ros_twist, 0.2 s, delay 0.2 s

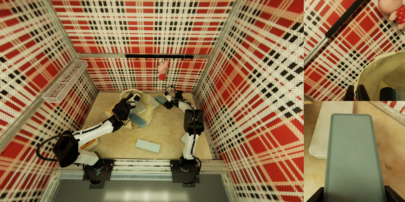R 516 -209 99, 53 48 -70, 69 -73 2, 69. L 397 86 338, 99 -14 7, -5 -71 -71, 5. Camera -121 -65 895, 64 0 -77, 1 -100 1

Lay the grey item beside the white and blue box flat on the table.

right_twist: {linear: {x: 0.073, y: -0.003, z: -0.091}, angular: {x: 0.01, y: -0.05, z: -0.05}}
right_gripper: {position: 0.029}
left_twist: {linear: {x: 0.000, y: -0.003, z: -0.004}, angular: {x: 0.00, y: 0.00, z: -0.02}}
left_gripper: {position: 0.000}
